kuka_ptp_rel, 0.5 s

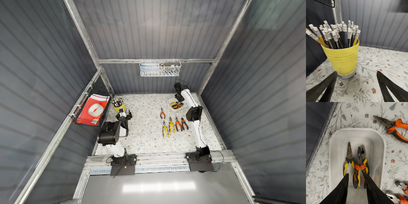R joints 11 150 156 -82 18 72, 540 -254 110, 26 -27 -93, -88 -47 -11, 35. L joints 1 99 19 70 -11 -3, 401 344 117, 96 21 -16, 22 -97 4, 89. Camera -119 76 884, 64 -2 -77, -4 -100 0

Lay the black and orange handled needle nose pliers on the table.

R: PTP_REL {A1 -0.02, A2 -1.28, A3 -2.75, A4 1.41, A5 0.00, A6 0.11}
R: GRIP(35.9)
